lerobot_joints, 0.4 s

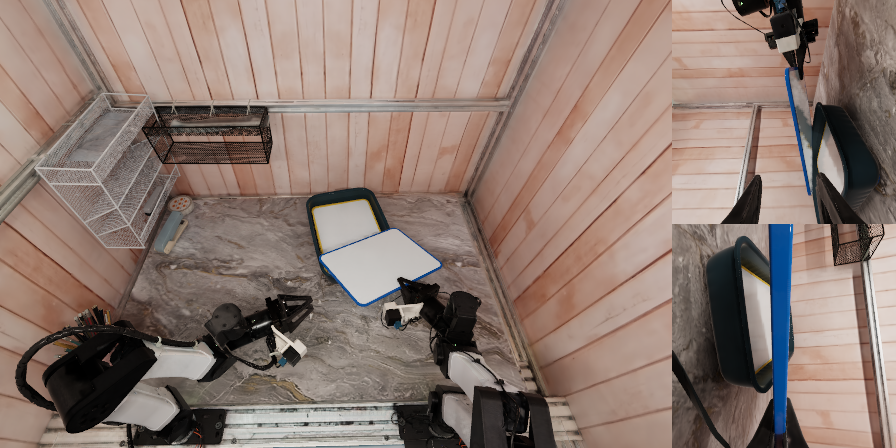R joints -8 62 8 41 -40 -88, 299 -238 137, 83 53 -18, 25 -7 97, 6. L joints -43 85 15 70 24 90, 225 6 168, 40 -91 0, 0 1 -100, 41. Camera -114 -60 881, 64 -1 -77, -2 -100 0
{"right_j1.pos": -8.0, "right_j2.pos": 62.2, "right_j3.pos": 8.0, "right_j4.pos": 40.8, "right_j5.pos": -39.7, "right_j6.pos": -87.9, "right_grip.pos": 6, "left_j1.pos": -42.8, "left_j2.pos": 85.0, "left_j3.pos": 15.4, "left_j4.pos": 70.1, "left_j5.pos": 23.6, "left_j6.pos": 90.2, "left_grip.pos": 44}

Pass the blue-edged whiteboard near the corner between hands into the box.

{"right_j1.pos": -8.1, "right_j2.pos": 79.7, "right_j3.pos": 12.4, "right_j4.pos": 64.3, "right_j5.pos": -62.2, "right_j6.pos": -90.4, "right_grip.pos": 0, "left_j1.pos": -42.8, "left_j2.pos": 85.0, "left_j3.pos": 15.2, "left_j4.pos": 69.9, "left_j5.pos": 23.3, "left_j6.pos": 90.1, "left_grip.pos": 43}
